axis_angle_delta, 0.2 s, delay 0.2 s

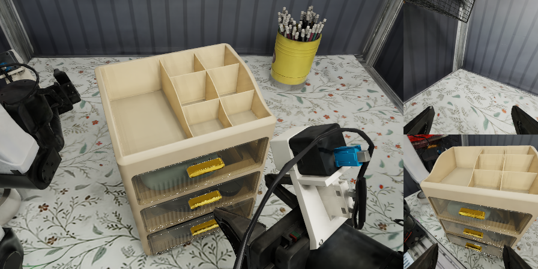R 36 -34 228, 76 58 -29, 59 -81 -7, 73. L 380 354 150, 91 41 3, 40 -90 18, 88. Camera -133 30 497, 71 -3 -70, -4 -100 1

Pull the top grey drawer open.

right position: -0.3 -0.3 -1.6; rotation: -0.95 -0.26 0.19 3.9; gripper: 7.2
